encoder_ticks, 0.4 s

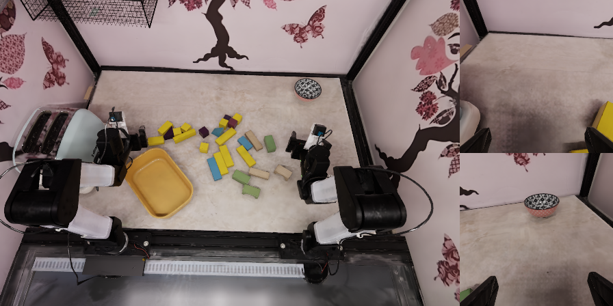R joints 4 90 12 62 10 6, 359 -313 98, 95 -13 -28, -15 -99 -5, 85. L joints 0 89 20 44 -3 -2, 380 322 85, 91 9 -40, 9 -100 -1, 85. Camera -94 -37 844, 46 -1 -89, 2 -100 2
2094,3078,2184,2752,2162,2114,85,2051,3063,2280,2552,2010,2022,85

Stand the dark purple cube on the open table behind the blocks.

2094,3078,2184,2752,2162,2114,85,2026,3004,2338,2384,2031,2056,42
